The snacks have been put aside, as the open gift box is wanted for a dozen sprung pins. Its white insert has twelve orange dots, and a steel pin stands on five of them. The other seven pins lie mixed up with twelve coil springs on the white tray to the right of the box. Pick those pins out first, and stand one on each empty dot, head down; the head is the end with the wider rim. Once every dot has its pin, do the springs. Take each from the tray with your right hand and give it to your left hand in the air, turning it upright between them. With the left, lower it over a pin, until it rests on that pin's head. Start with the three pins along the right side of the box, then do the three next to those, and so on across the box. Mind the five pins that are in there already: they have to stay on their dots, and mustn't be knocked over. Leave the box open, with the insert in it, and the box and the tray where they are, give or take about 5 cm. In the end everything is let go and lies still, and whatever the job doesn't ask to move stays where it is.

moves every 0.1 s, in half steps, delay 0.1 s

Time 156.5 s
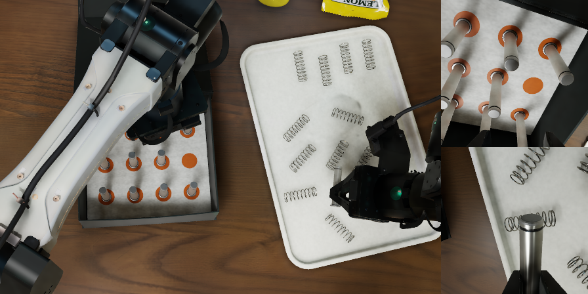C575 R556697284450584520587548513010 L501686302515598490588491546031

R366434475607396523492 L534418436462410466500
R367434472610404520492 L537422439457412468506
R369434468611410518492 L537424439454414469500
R375440473595428516492 L538422435462432477500
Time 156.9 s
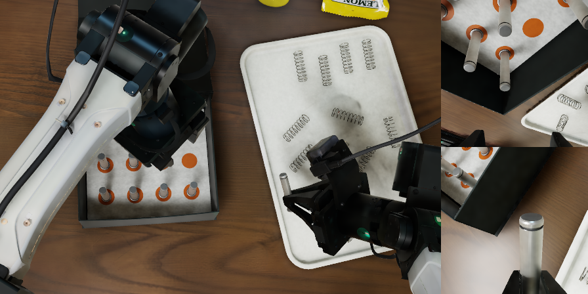C575 R537691281432565533562528574010 L505679292533592481559495580038

R380450479578442514492 L540418430471448482500
R404464486545464511492 L541442439484468487500
R432480488516480508492 L542472448491482490500
R462484494503492508492 L535494460496492494500
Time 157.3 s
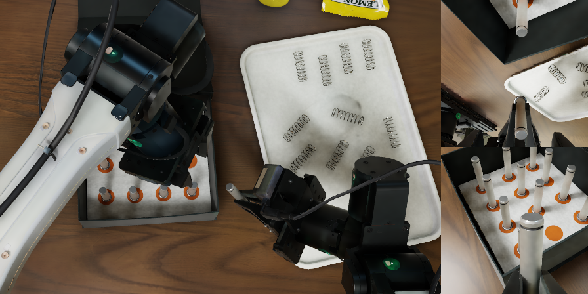C575 R522686281421550535541501591010 L510674285543588479541502591038

R478488496500496504491 L527504470498494495500
R487492495 L523502475500496496500
R489492496 L523498475
R491492496 L520490476502498494500
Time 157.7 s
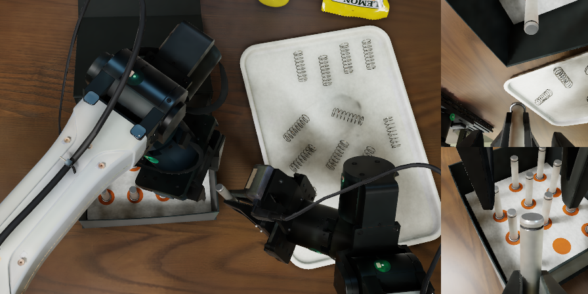C575 R520686281420549535541502591010 L514681283543588478539505592038

R491492496 L520486478502500494500
R493492497 L514478482504500495500
R494492498 L510470485505500493500
R496492500 L508468486505500493500
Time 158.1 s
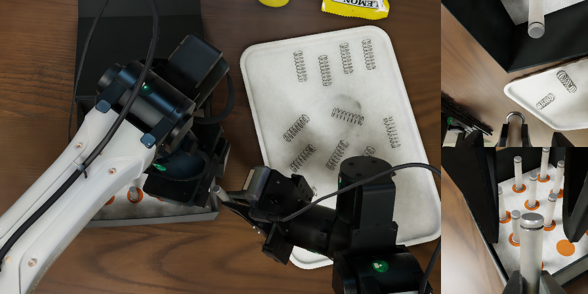C575 R519686280420549533540503592010 L515683282543588477539505592038

R497492501 L508466486505500493500
R499492502 L509464488505500493500
R499492502 L508466486505500493500
R499494502 L507470488504502495500
